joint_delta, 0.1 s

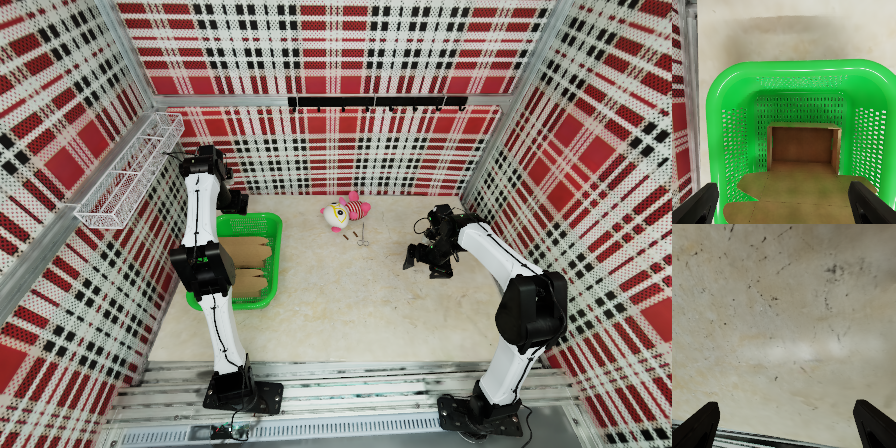R joints 14 108 91 -68 -15 21, 355 -171 118, 2 27 -96, -12 -96 -27, 87. L joints 16 127 141 -85 0 9, 459 440 216, 30 10 -95, 13 -99 -6, 86. Camera -119 70 855, 66 3 -75, 7 -100 2

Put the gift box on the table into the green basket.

R500500500500500500501 L494502491511506492501
